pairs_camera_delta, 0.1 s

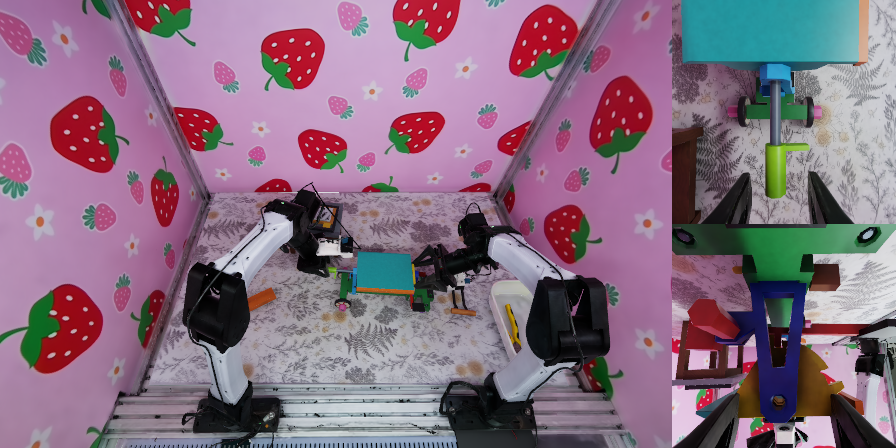R 223 137 844, -78 37 50, -7 75 -65, 67. L -29 120 852, 42 61 67, -8 76 -64, 40. Camera 885, -1 -64 -77

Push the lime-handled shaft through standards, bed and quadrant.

R: position x=+0 y=+0 z=+0 rotation rx=+0.1 ry=+0.0 rz=+0.0 grip=-40 | L: position x=+5 y=-4 z=+0 rotation rx=+2.1 ry=+0.0 rz=-0.5 grip=-1
